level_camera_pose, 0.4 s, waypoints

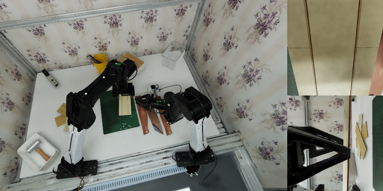R -45 754 407, -99 1 17, 1 100 -2, 27. L -118 757 435, -1 100 -2, 100 1 8, 66. Camera 877, -1 86 51, 100 1 0
R489689352401501517501600498027 L470689359499600498600501508066

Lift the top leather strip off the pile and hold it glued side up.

R489689352401501517500600498026 L470687359500600499600500509062
